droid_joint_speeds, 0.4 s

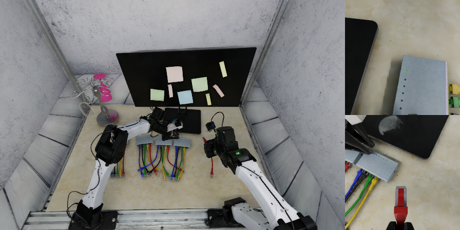R joints 14 56 43 -32 -5 -4, 286 -221 184, 68 25 -69, 34 -94 -1, 6. L joints -31 137 103 -23 42 44, 424 -78 56, 1 -78 -63, -100 -2 1, 14. Camera -146 -47 877, 67 -1 -74, -1 -100 -1

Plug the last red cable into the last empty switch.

[0.98, 0.06, 0.09, -0.25, 0.84, 0.87, 1.00, 0.00, 0.00, 0.00, 0.00, 0.00, 0.00, 0.84]
